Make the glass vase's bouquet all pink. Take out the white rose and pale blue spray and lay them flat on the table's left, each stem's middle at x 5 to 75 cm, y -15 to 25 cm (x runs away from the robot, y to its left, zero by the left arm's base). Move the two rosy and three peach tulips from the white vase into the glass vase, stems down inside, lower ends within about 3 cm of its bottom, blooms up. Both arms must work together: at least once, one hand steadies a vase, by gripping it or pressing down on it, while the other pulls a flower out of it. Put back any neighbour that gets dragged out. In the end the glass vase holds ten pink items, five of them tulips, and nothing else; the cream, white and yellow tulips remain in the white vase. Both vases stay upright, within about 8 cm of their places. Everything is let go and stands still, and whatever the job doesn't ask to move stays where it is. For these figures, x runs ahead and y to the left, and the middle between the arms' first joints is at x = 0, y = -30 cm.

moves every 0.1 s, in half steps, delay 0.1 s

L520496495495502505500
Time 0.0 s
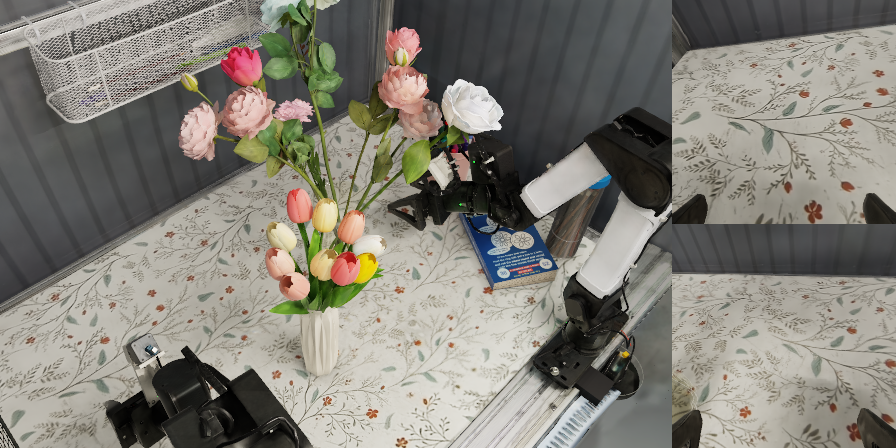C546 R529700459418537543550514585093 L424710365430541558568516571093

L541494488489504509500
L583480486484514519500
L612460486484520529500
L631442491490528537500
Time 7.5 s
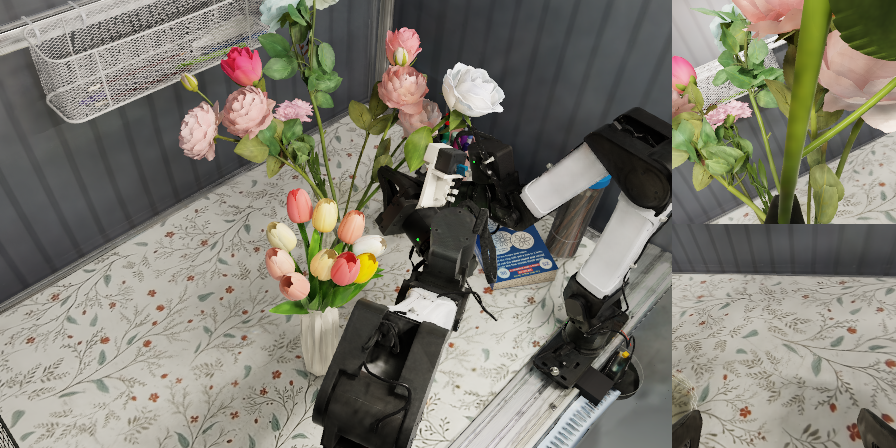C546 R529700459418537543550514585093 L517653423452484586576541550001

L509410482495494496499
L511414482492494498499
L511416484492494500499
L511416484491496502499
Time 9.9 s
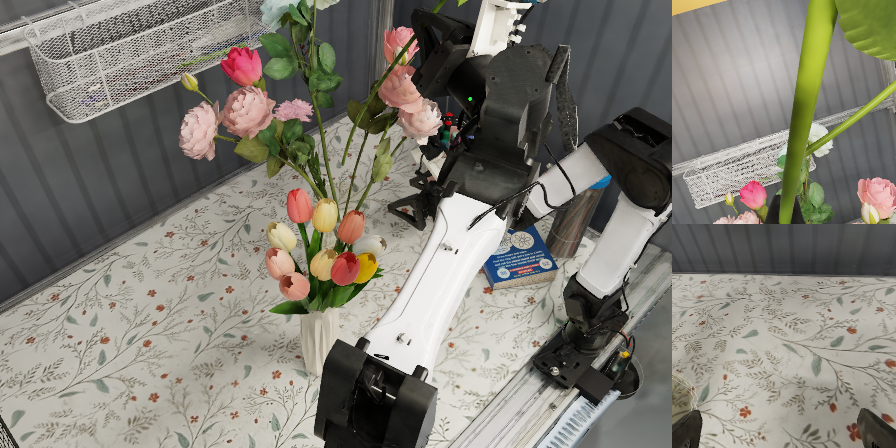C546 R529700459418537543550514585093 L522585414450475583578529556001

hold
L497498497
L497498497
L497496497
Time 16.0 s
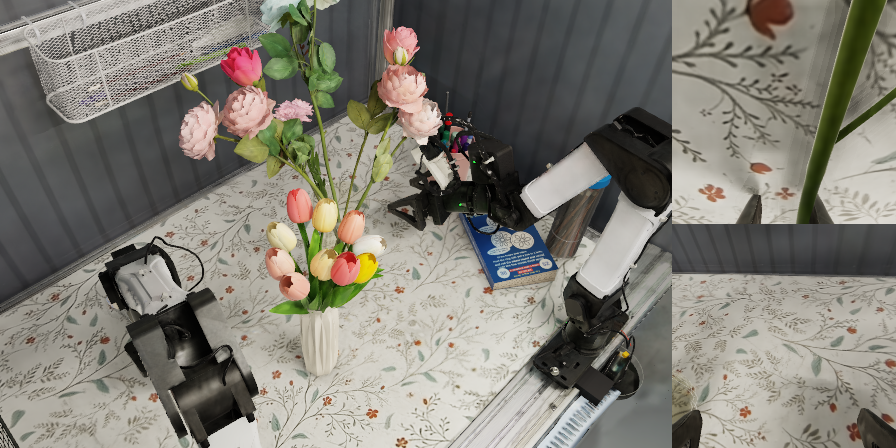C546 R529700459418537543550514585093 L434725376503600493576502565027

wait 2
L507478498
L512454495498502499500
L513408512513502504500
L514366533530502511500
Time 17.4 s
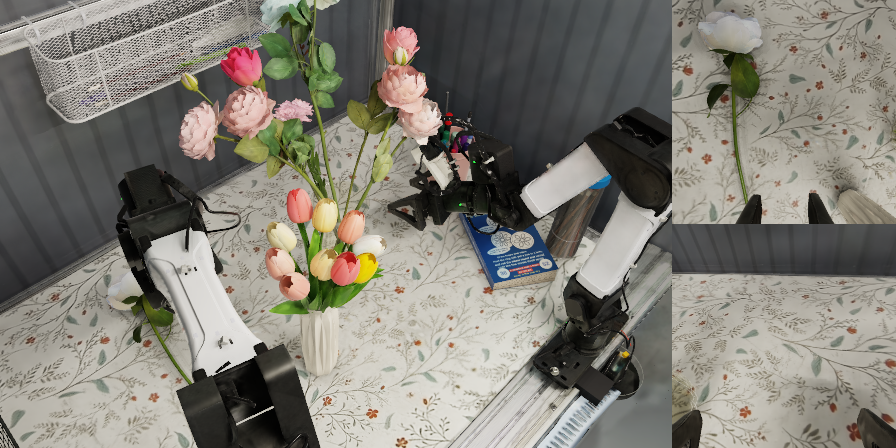C546 R529700459418537543550514585093 L445674389486587548584485553027

L571318572573516529500
L581326568566514533500
L597354569549510539500
L606374567540506542500
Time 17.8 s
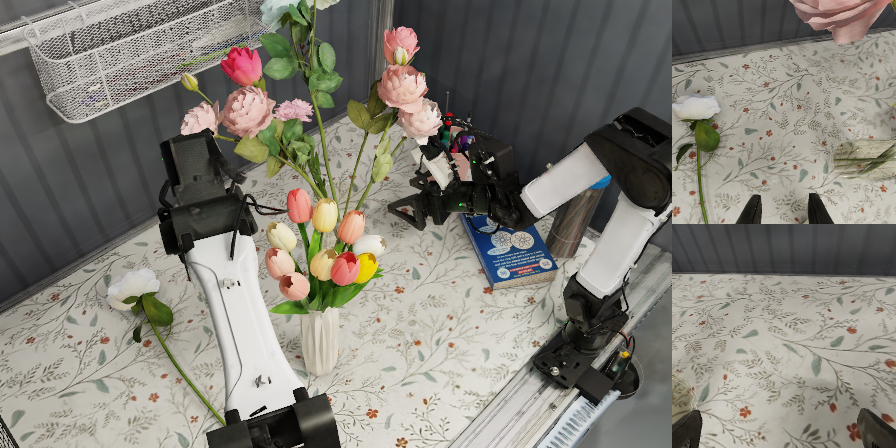C546 R529700459418537543550514585093 L459653399483568571591483538027

L614390575533498545500
L614402582529490545500
L611438600528480535500
L609470609525472523500
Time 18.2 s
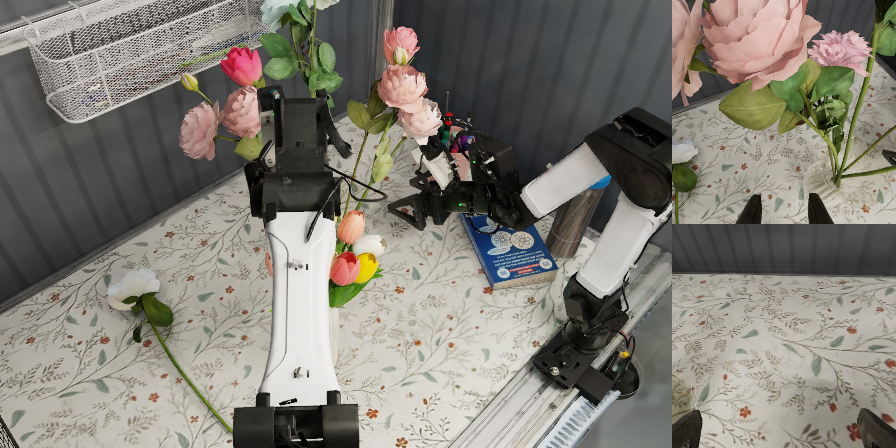C546 R529700459418537543550514585093 L483641411475555580595499530027

L576508615528466510500
L548526617534464499500
L508528590528470495500
L487512569524478494500
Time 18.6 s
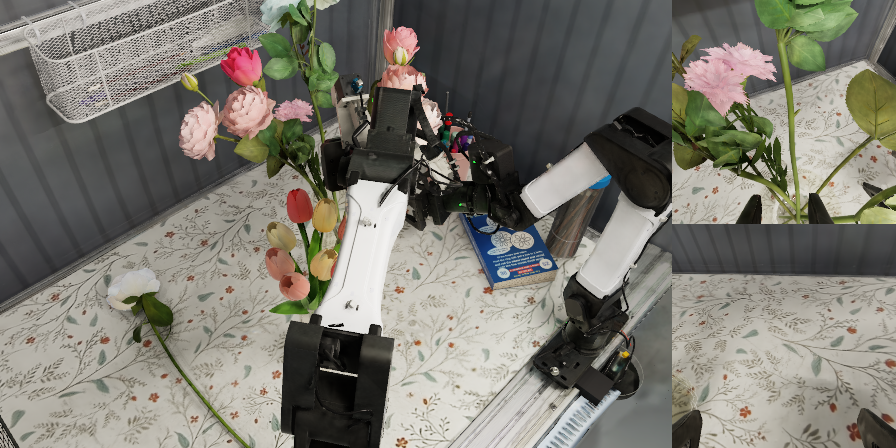C546 R529700459418537543550514585093 L499650430464550578592508538027

L485478539524486494500
L488452522527490493500
L490446514525492492500
L493452510522494494500
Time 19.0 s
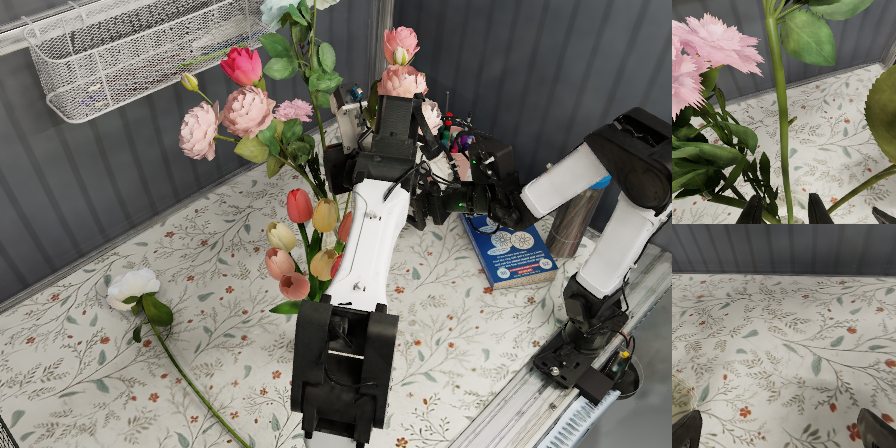C546 R529700459418537543550514585093 L498656435459549577590507543027

L493454510520496495500
L493458509518496495500
L494462507516496496500
L496468505514498496500
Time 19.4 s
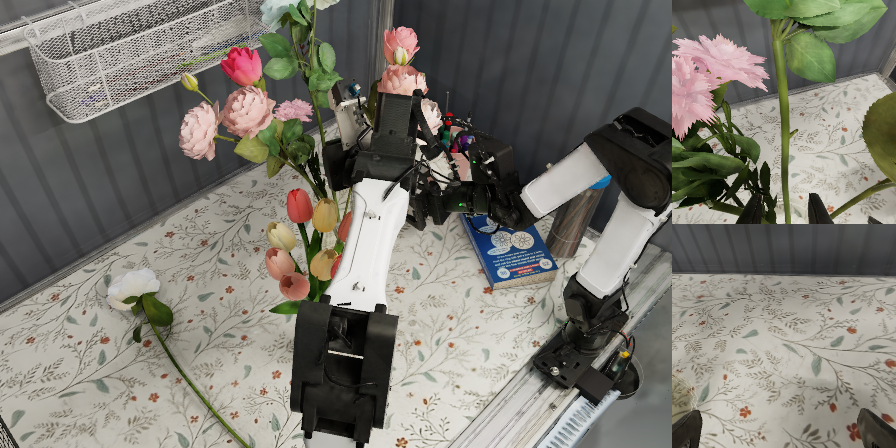C546 R529700459418537543550514585093 L498654436459547578589505544027

L499478502509498498500
L501486498
L499490496
L501492496
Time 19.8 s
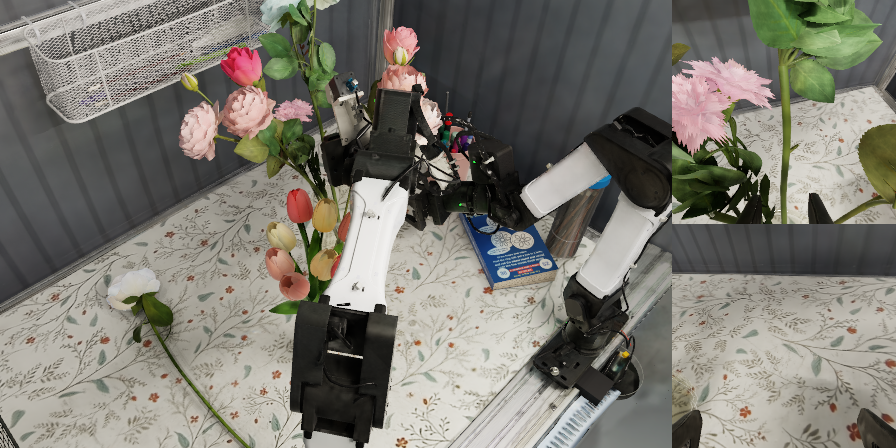C546 R529700459418537543550514585093 L497651437458543580589501546027

L501492496
L501494496
L501494496
L501494496
L501494496
L501494496
L501496498
hold
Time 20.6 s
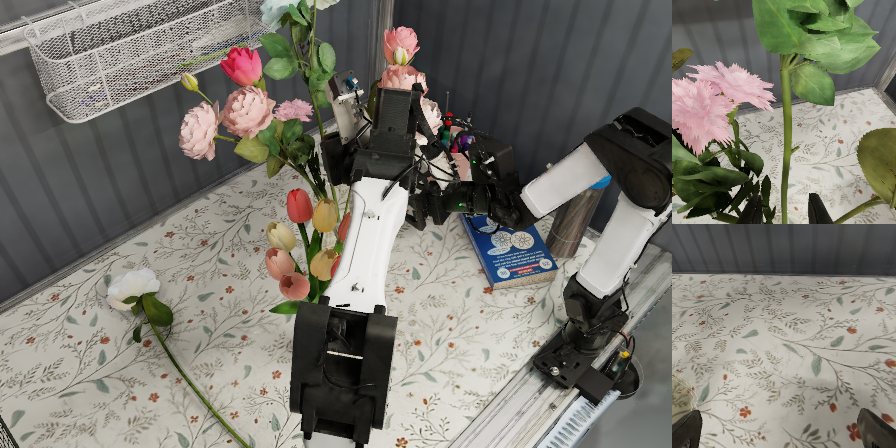C546 R529700459418537543550514585093 L497650437458542580589501546027

hold
L502506499
L501506498
L500506500
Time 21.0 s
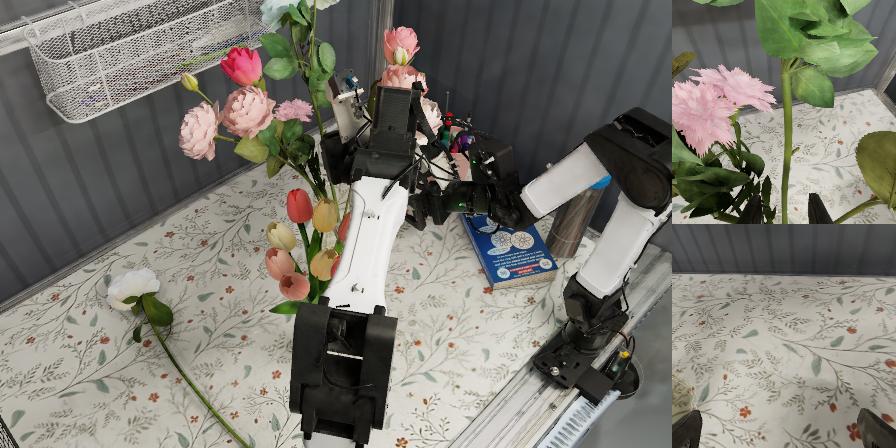C546 R529700459418537543550514585093 L497650437458542580589501546027

L500504500
L494510515498502499500
L486516529496506501500
L479526546496506501500
L472550563493504502500
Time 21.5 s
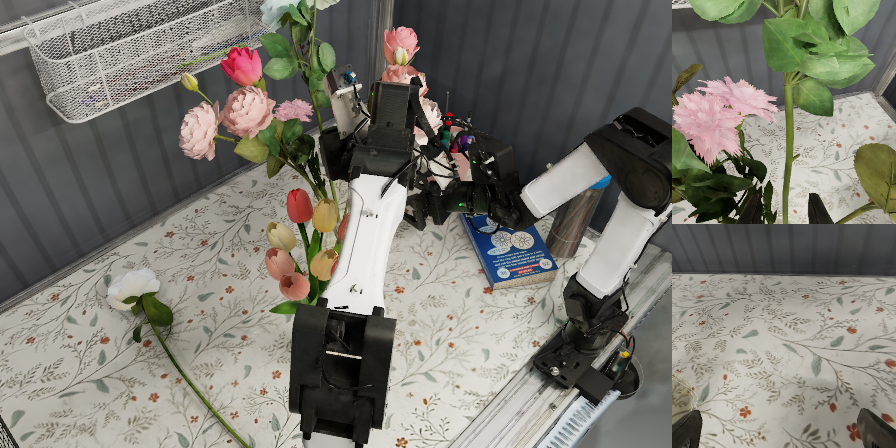C546 R529700459418537543550514585093 L496646437458541581589499546027

L477580566487504503500
L487592563485504502500
L495578548487504503500
L498556539491504502500
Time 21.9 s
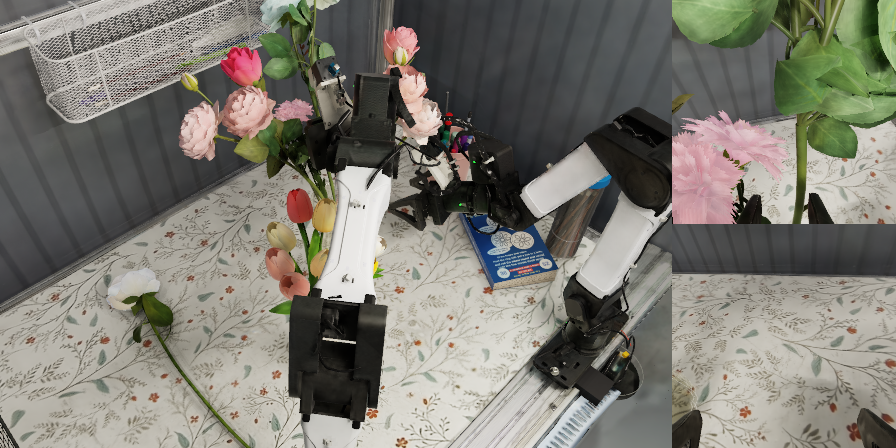C546 R529700459418537543550514585093 L491649445457540581588499547027

L500542529493504502494
L500542523494504500494
L501552519489504501475
L501556517485504502478
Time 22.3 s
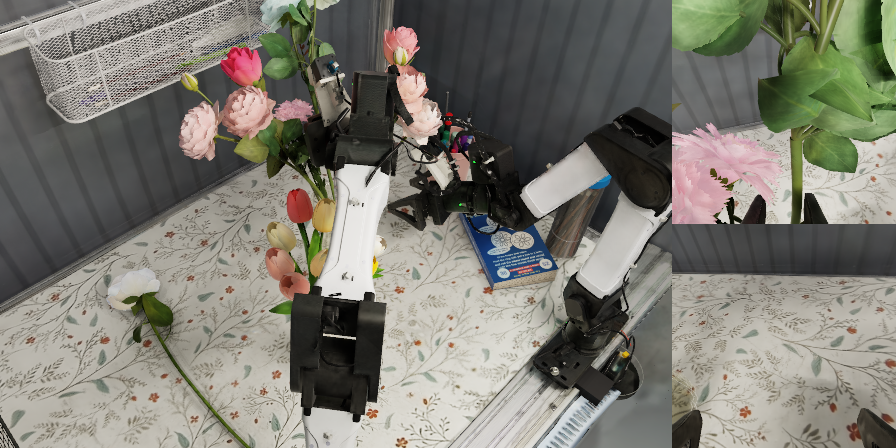C546 R529700459418537543550514585093 L491649447457539581588499547014

L498550520487504501493
L500542523491504502500
L498544522491504502500
L498546520491502502500
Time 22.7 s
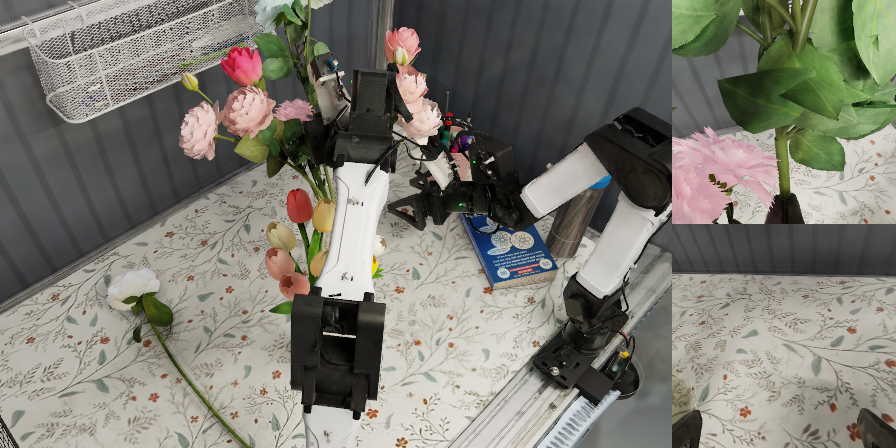C546 R529700459418537543550514585093 L491649447458540581588499547001

L498546520491502502499
L498548520491502502499
L498548520491502502499
L498548520491502502499
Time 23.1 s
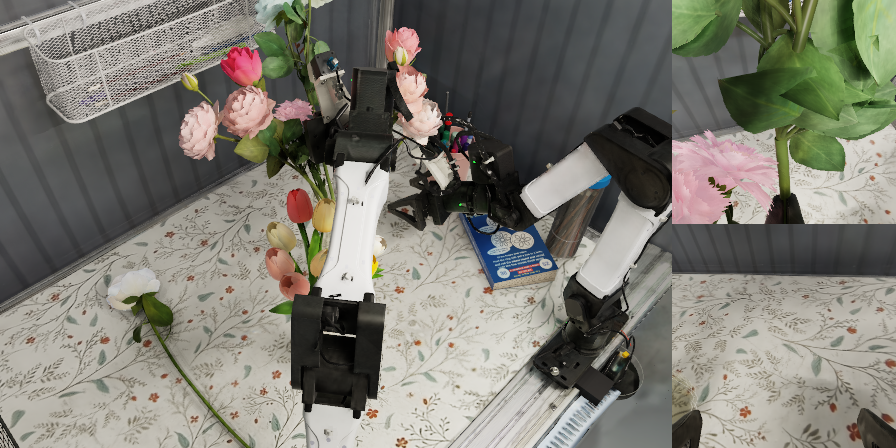C546 R529700459418537543550514585093 L491648447458540581589499546001

L497544518493502502499
L497538512493502502499
L498536508493502502499
L498534506493500502499
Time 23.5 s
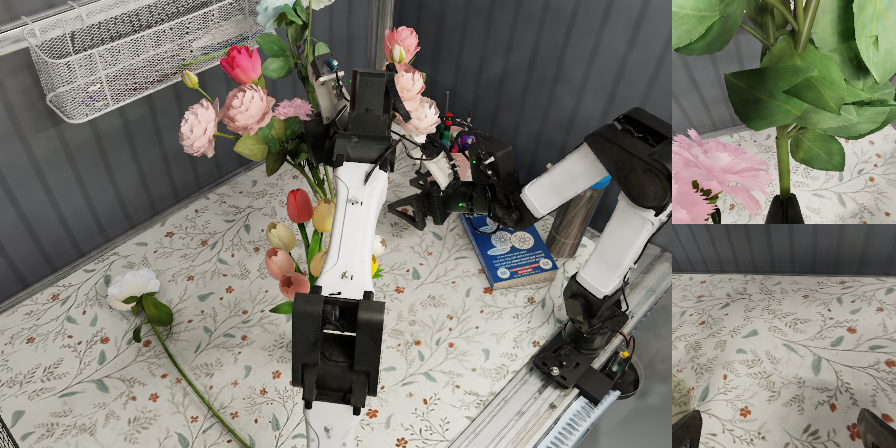C546 R529700459418537543550514585093 L491650449458540582589499546001

L499532502491500502499
L500532500489500501499
L501530498489500501499
L501528496489500501499
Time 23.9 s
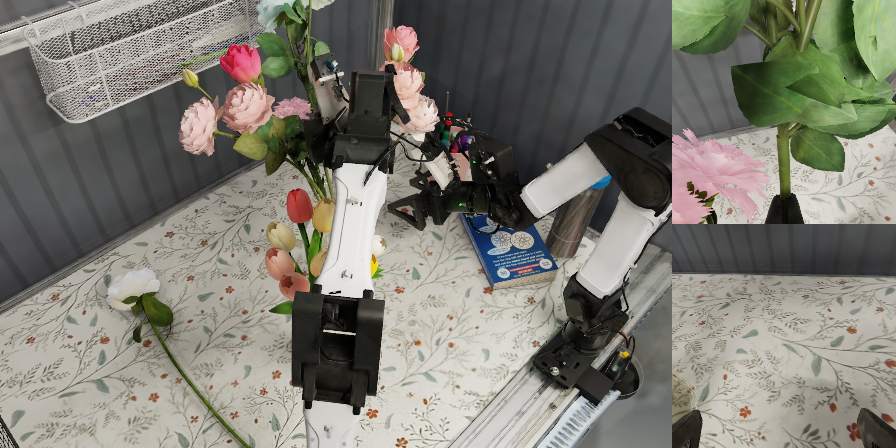C546 R529700459418537543550514585093 L491650450458539582589498546001

L499528496489500501499
L500528494489500501499
R488490476504488507500 L511508499496512501499
R478478452506474514500 L522490504502522499499
R470472413509458521500 L525466499508532500499
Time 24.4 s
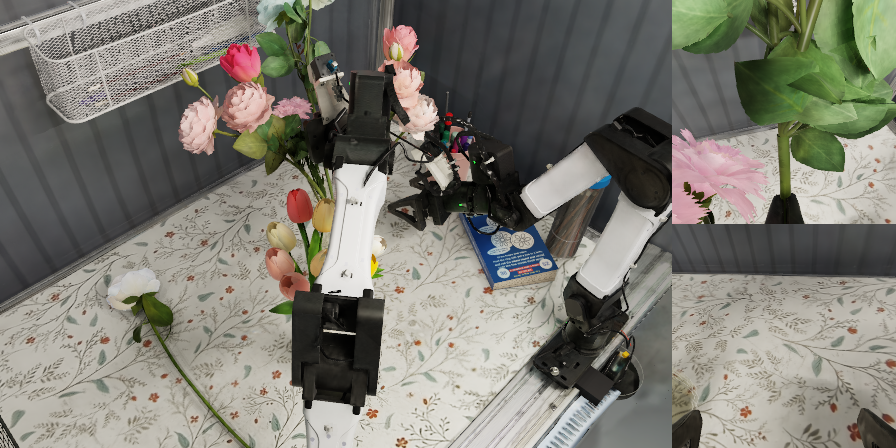C546 R529700459417537542550514585093 L491650451459538583589498546001

R462466383511444526500 L529440492511538499499
R462462361515436529500 L532418482515540500499
R462456352516432531500 L529392477521540500499
R465452351520430533500 L526366466528538497499
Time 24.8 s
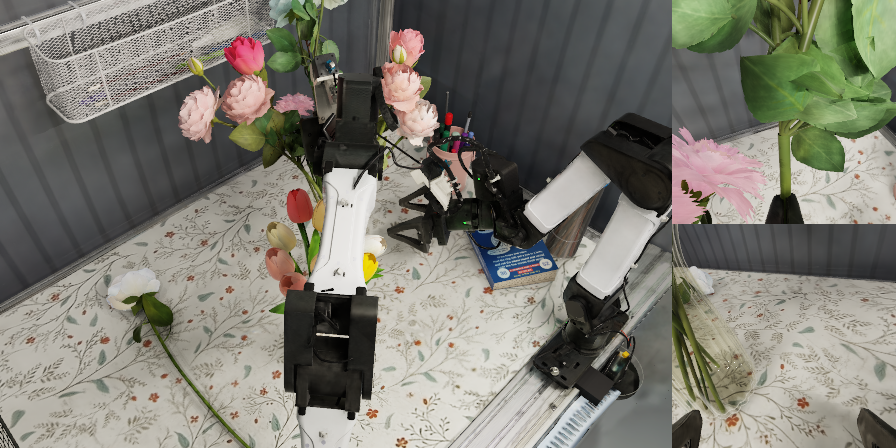C546 R524700442406529520526517595093 L493651452472537589595497531001

R467452350520428533500 L524342459532534496499
R469460352521430531500 L518320449537532494499
R470470353517430528500 L516300442541528493499
R464474359518436526500 L511290432544524491499
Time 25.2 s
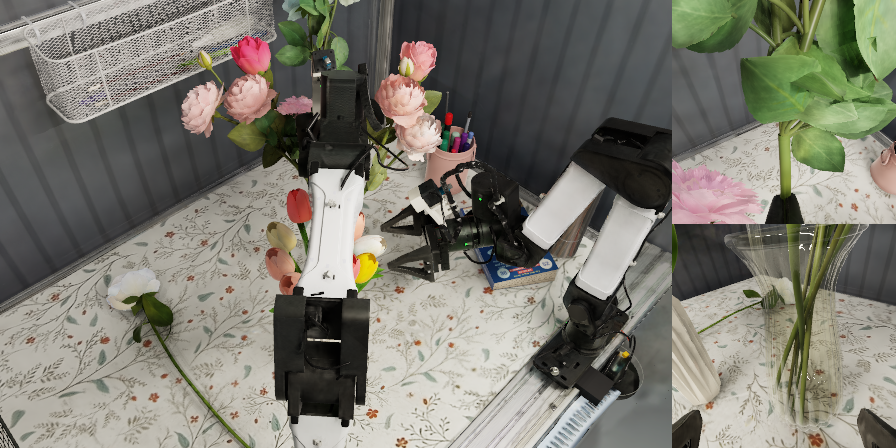C546 R519695419402515488489512599093 L494647450487537592599495516001

R457476370518442526500 L508286427544522491499
R442478386514456523500 L509288422544522490499
R429480403513468522500 L508290419543520489499
R439486429508480517500 L505286414544518490499
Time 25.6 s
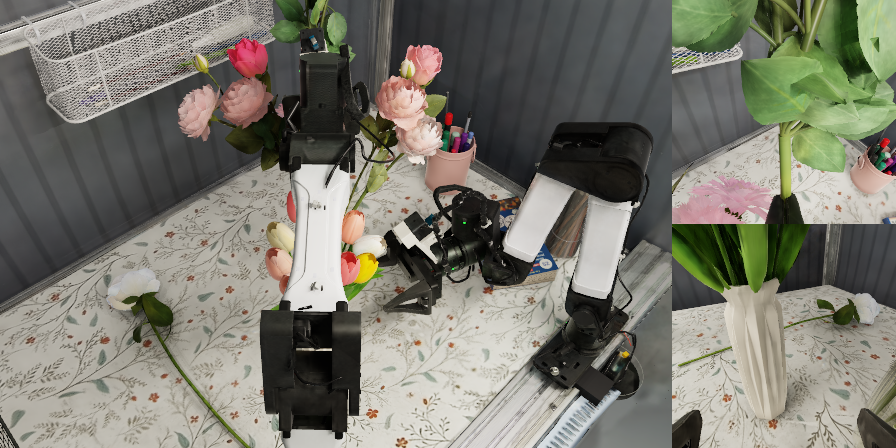C546 R511694397409509459459505591093 L493634446496531595599491507001

R451496451504490509500 L505280408546516490499
R472496482 L505272400550516491499
R483496495 L504264395553514490499
R489496503 L504262387555514490499
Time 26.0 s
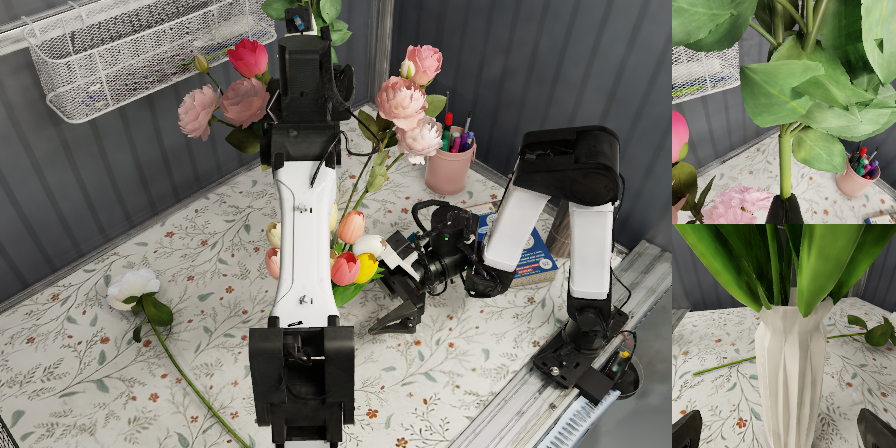C546 R505694389413506451451502587093 L491622440503524597599487500001

R491498502 L506266383555514488499
R491498502 L506270375555514490499
R492498500 L505270371557514491499
R494498500 L505290377554510492499
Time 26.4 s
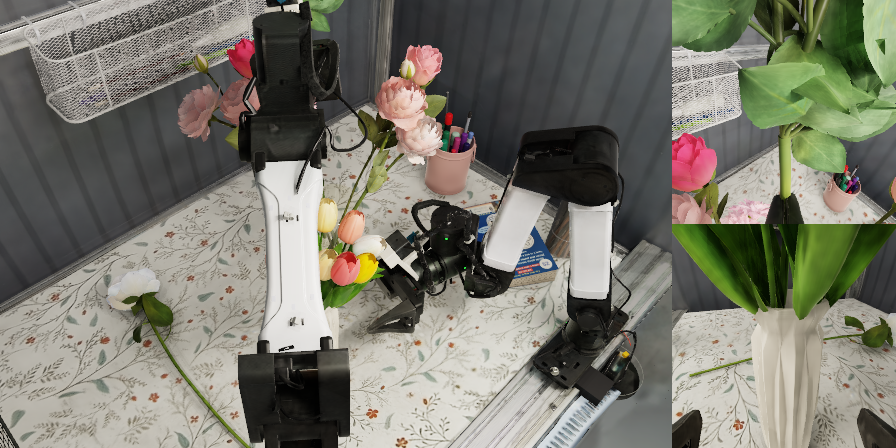C546 R505694389413506452452501588093 L489608434507515599599484495001

R496498499 L509310384550506493499
L517338403543506495499
L520360420538506496499
L517372430537506496499
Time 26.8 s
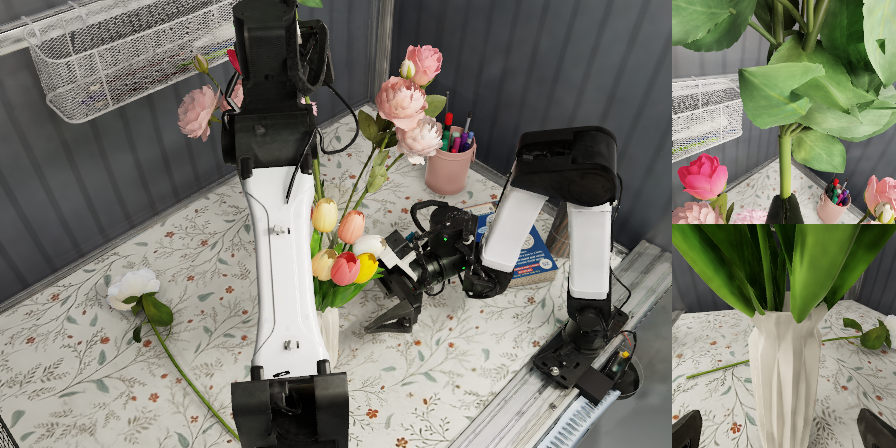C546 R504694389412505452452501588093 L487595426509506599598483492001

L517376432535504495499
L517376432536504498499
L517376432536504498499
L516384436534504499499
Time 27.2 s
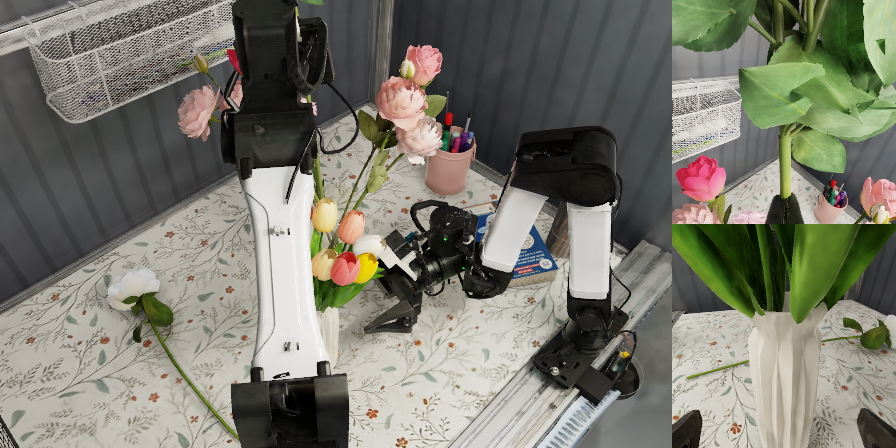C546 R504693389412505452452501588093 L487594425509504599598482491001

L514398444529502500499
L509430461521502500499
L504474487510502501499
L501514513
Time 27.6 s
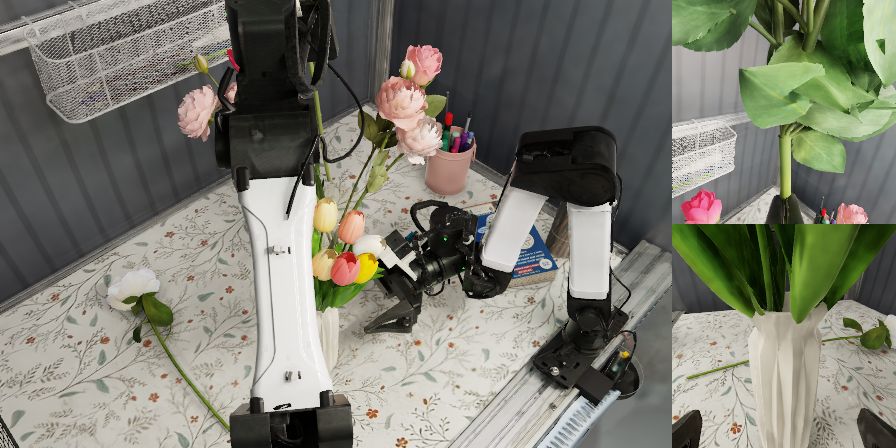C546 R504693389412505452452501588093 L488576415510488599598483488001

L499536527490500499499
L499540527488500499499
L497536524488498499499
L498534522490498499499
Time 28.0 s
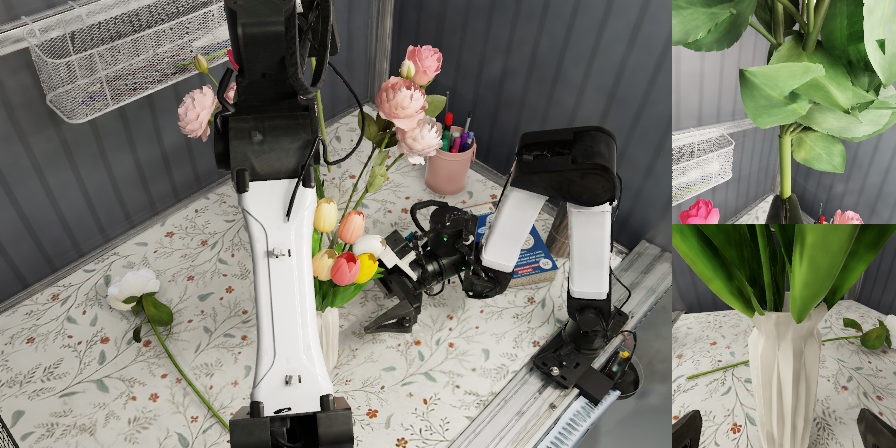C546 R504693389412505452452501588093 L489575415511486598598483487001

L498528516492498500499
L498514508
hold
L501494496
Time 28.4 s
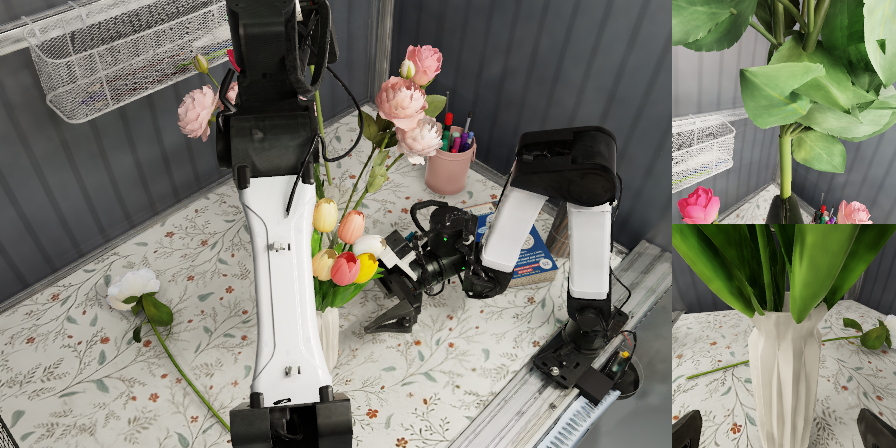C546 R504693389412505452452501588093 L488580418511491599598482488001

L501490496
L501490496
L501490496
L499492496
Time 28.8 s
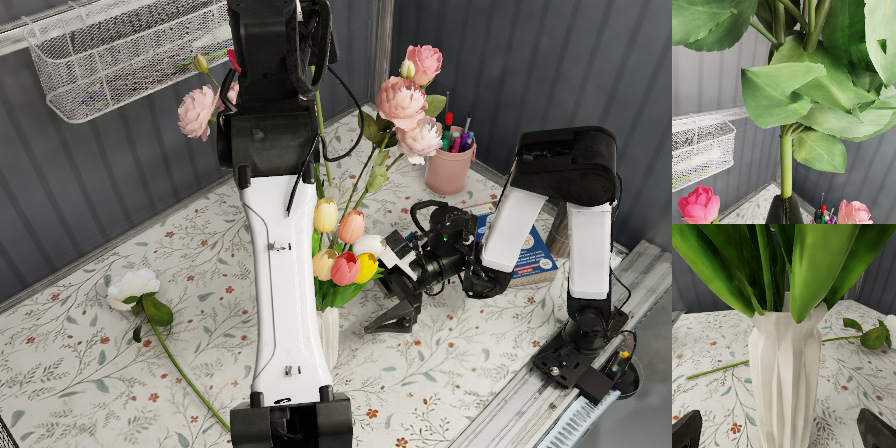C546 R504693389412505452452501588093 L488580418511491599598482488001

L499494496
L501496498
L501496498
R481506495499502498500 L477490492505492505499
R461510489499504496500 L456484486507484510499
R445512481499504496494 L424494475502474515499
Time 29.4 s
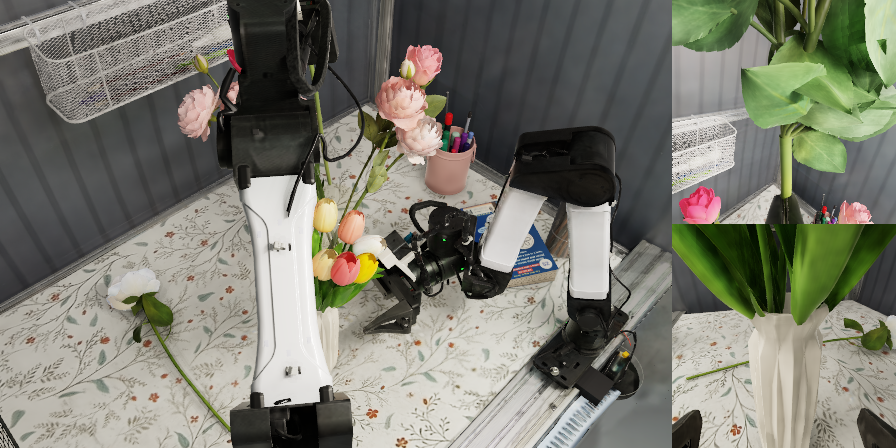C546 R503693388413505452452501588093 L488580418510491599598483489001

R440514477498506493494 L399502461498466516499
R446512479498506493487 L384532441484464512499
R453508483499504496490 L384556426473466507499
R471506494499504498486 L396582419463470498499
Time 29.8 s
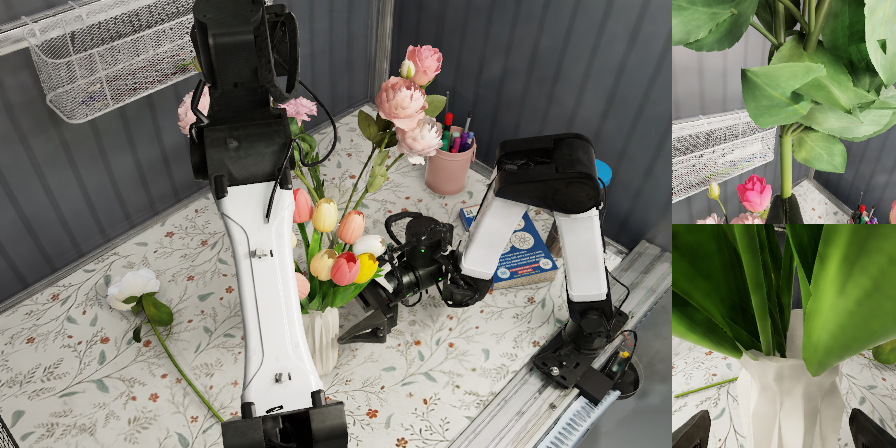C546 R494694383413504451451500587083 L475584416497494600599488502001

R484508500499504498490 L408600420459474491499
R495510503499504496486 L419620426454476485499
R497506503499502496491 L427632428452478480499
R498504501499502498489 L431634427452478478499
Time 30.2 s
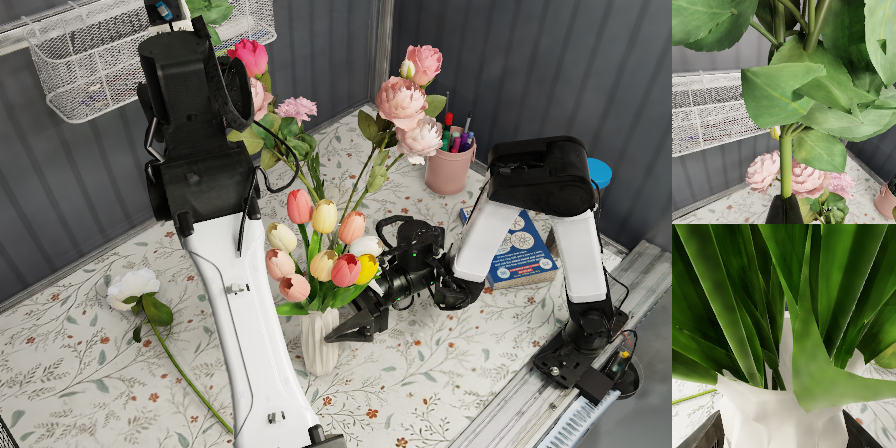C546 R491694382413504452452500587063 L457600404480517597597487522001

R500506500499500496494 L434634424453478476499
R500506500499500498494 L439634421455478475499
R500504500501500498494 L443632420457478476499
R500504500499500498505 L446632418458478474499
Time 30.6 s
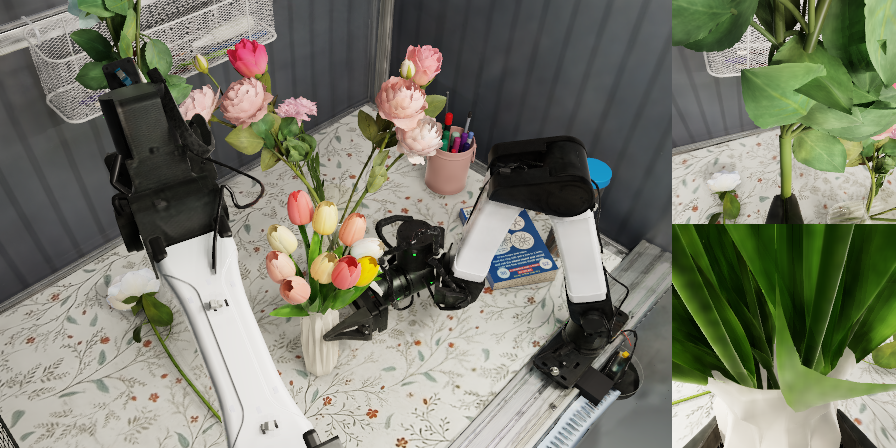C546 R491694382412504452452500588060 L445621394472543586591484537001

R500504500 L448630419458478474499
R500504500 L450630420457478476499
R500504500 L451634422457478476499
R500504500 L453640424455480475499
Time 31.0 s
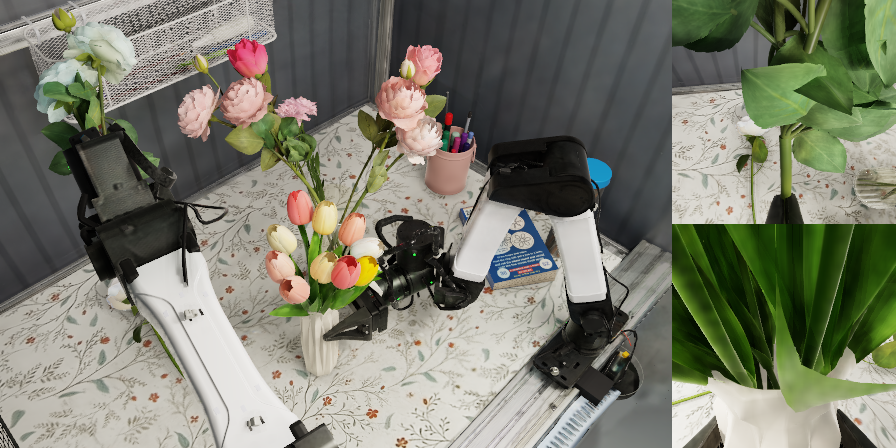C546 R490694382412504452452500588060 L435641383469563571584483552001

R500504500 L451648428453480474499
R500504500 L450656432451484474499
R502504501 L454660435450486471499
R502504501 L453656439453488474499
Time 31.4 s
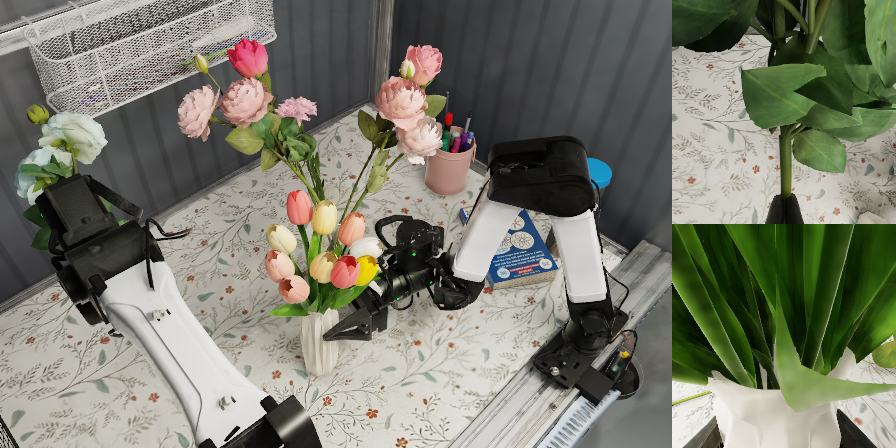C546 R490694382412504452452501588060 L427662374471580552576486564000

R502504501 L453652443457488476499
R500504500 L457650445459490476499
L459650445461490477499
R502504501 L462640450466492480499
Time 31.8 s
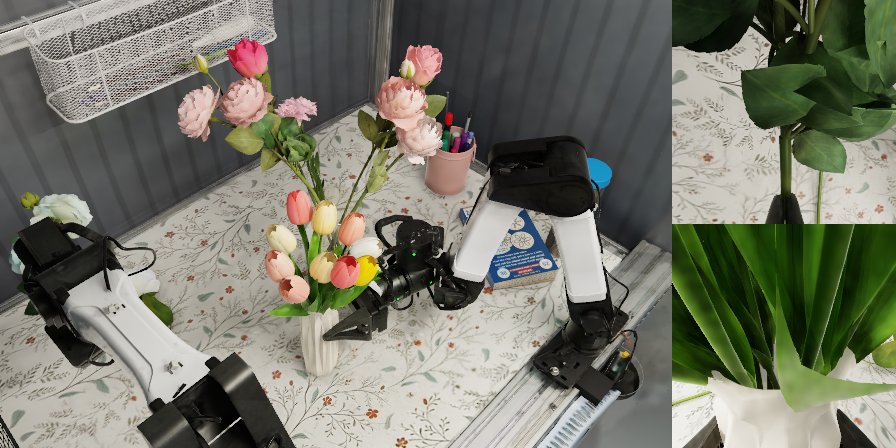C546 R490694382412504452452501588060 L418685367478592532570492571000

L464630457472492482499
L468612464477494485499
L472600467480494488499
L482584468484496489499
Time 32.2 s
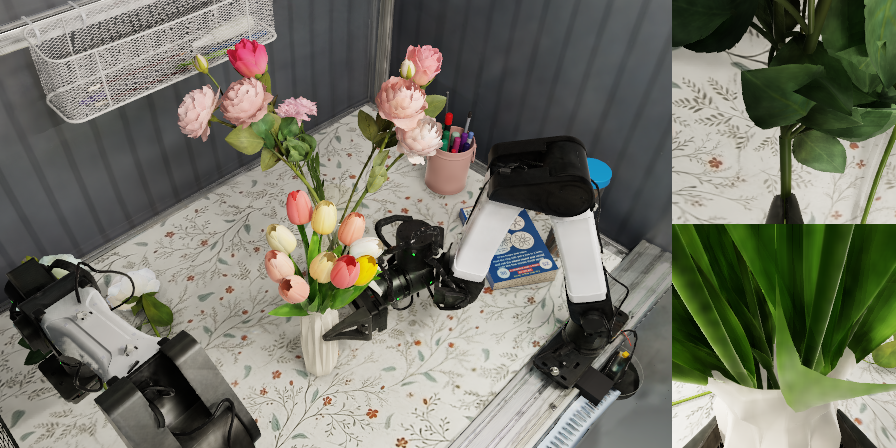C546 R490694382412504452452501588060 L412702363485597519567496574000

L486574469486496490499
L495562472487496488499
L503556474489498489499
L506540479490498491527
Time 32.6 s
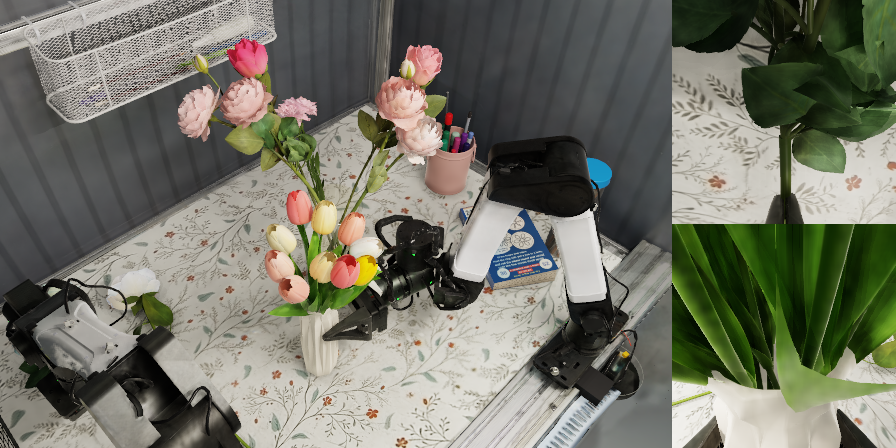C546 R490694382412504452452501588060 L409714360489599513565498576000

L505526481494500492527
L508520479494498492519
L510520478492498492500
L513520477492498492500
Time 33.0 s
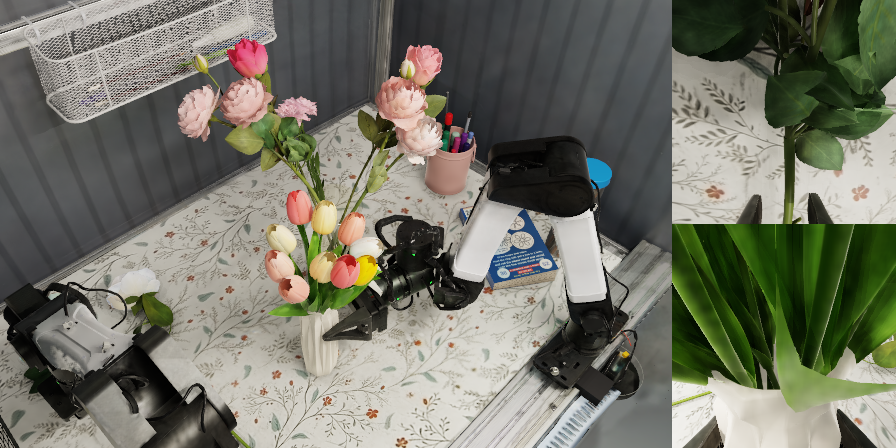C546 R490694382412504452452501588060 L408716361488599513565498576027

L513520477492498492500
L513520477493498490500
L515520477493498490500
L514516481494500492500
L514510487495500495500
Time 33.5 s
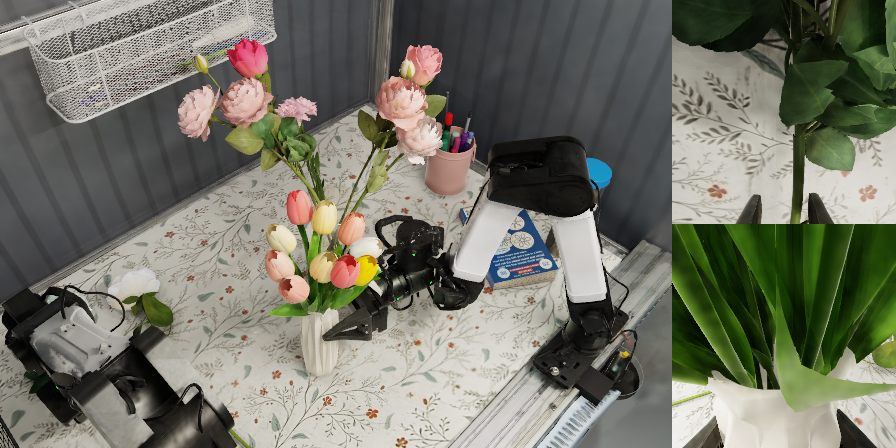C546 R490694382412504452452501588060 L409717359490599511565498576027

L507502496
hold
hold
L499496504
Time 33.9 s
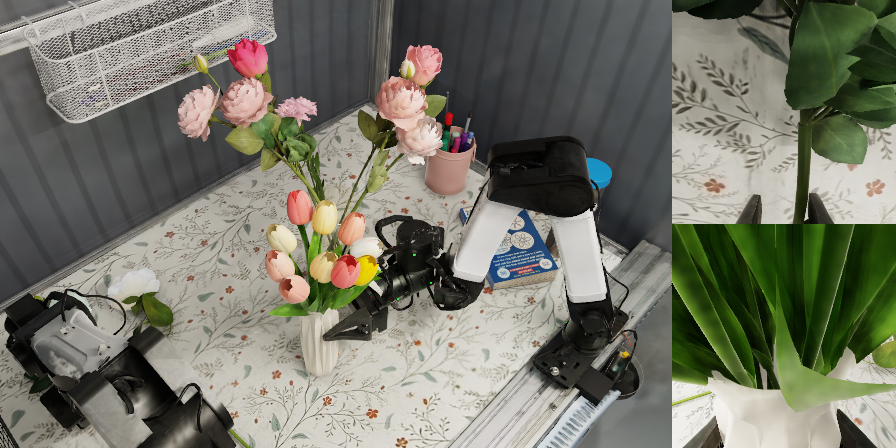C546 R490694382412504452452501588060 L410719358492599509565498576027

L499496504
L497496503
L497496503
L499496504
L499496504
L498496501
L498498501
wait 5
L510478493499500498500
L523456486497500495500
L538412492508502500500
L549370501522504504500
L577340507538506513500
L606340509549510511500
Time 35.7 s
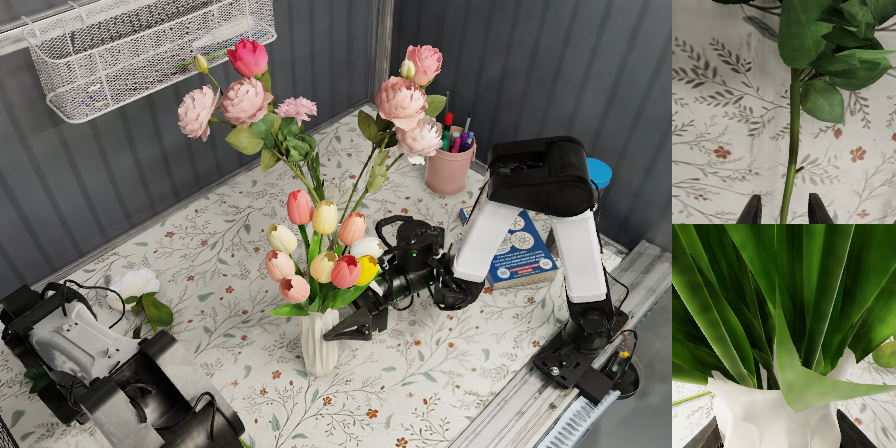C546 R490694382412504452452501588060 L413707356491599513565496576027

L634366504553514511513
L640384506556516509513
L640394506560516515515
L639392510564518518509
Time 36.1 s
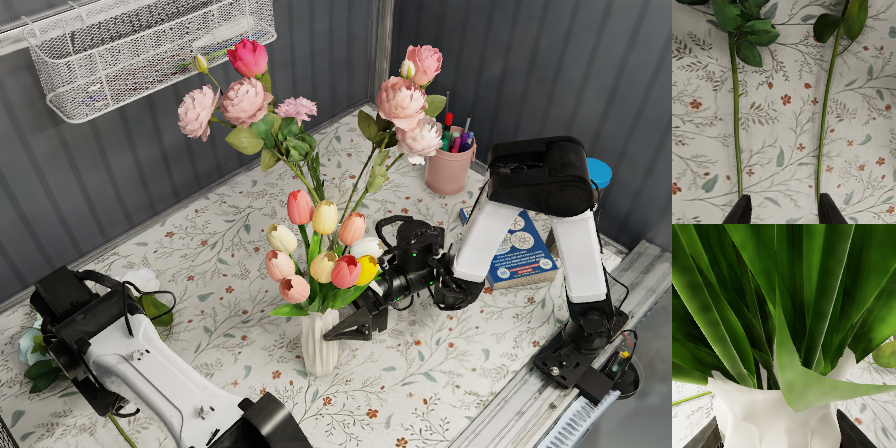C546 R490694382412504452452501588060 L431687354486593533570486570039

L634390510568520525513
L632386512571520528509
L628386511575522529506
L624382510579524530500
